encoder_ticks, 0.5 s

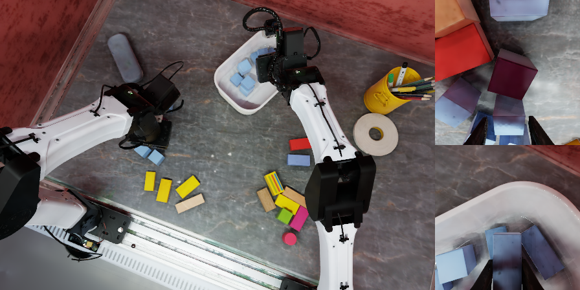R joints 28 150 129 -28 -4 -4, 566 20 41, 52 36 -77, 57 -82 0, 27. L joints -18 94 52 -48 1 -30, 244 224 35, -1 0 -100, 20 -98 0, 42. Camera 125 13 786, 21 7 -97, 35 -94 1
2372,3759,3512,1724,1999,2001,27,1845,3115,2637,1498,2055,1708,42

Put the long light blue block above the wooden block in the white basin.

2375,3755,3496,1749,2001,2004,16,1845,3136,2636,1518,2052,1713,42
